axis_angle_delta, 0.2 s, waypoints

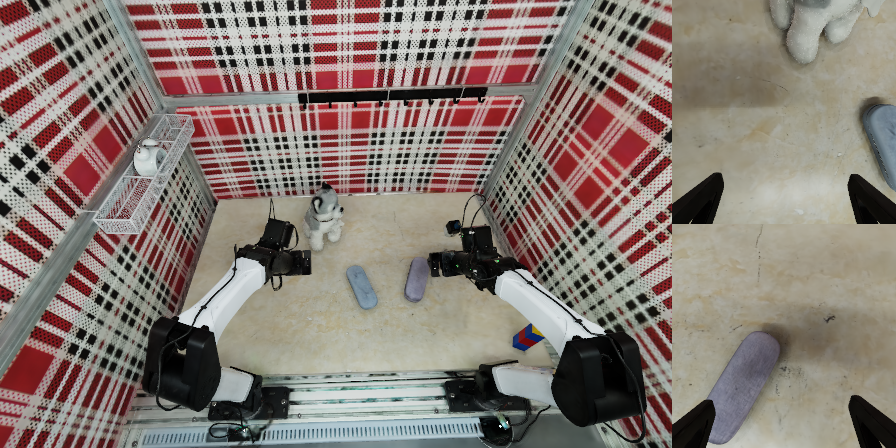R 336 -260 143, 63 8 -77, 13 -99 0, 94. L 334 197 147, 48 -16 -86, -7 -99 14, 91. Camera -135 68 881, 65 0 -76, -3 -100 -2

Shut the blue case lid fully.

right position: -0.1 0.0 -0.1; rotation: 0.83 0.55 0.09 0.2; gripper: 9.4
left position: 1.0 4.1 0.6; rotation: 0.35 -0.88 -0.32 12.8; gripper: 9.4
